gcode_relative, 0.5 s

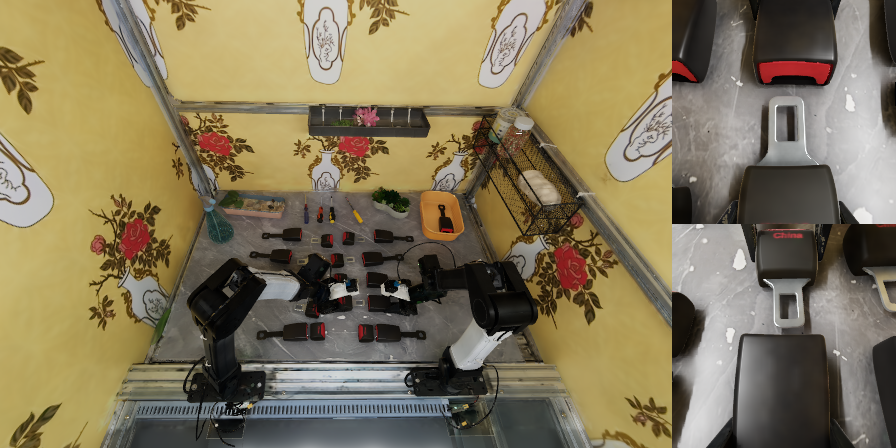R 232 -164 18, 2 77 -64, 100 -3 -1, 48. L 238 -19 19, 0 -67 -74, -100 0 0, 50. Camera -137 26 899, 63 -3 -78, -3 -100 1

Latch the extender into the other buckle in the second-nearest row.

T1 G91 G1 X-1.0 Y0.7 Z-1.0 A0.1 B0.0 C0.1 S30.4
T2 G91 G1 X1.0 Y-0.1 Z-0.3 A0.0 B0.0 C0.0 S30.4
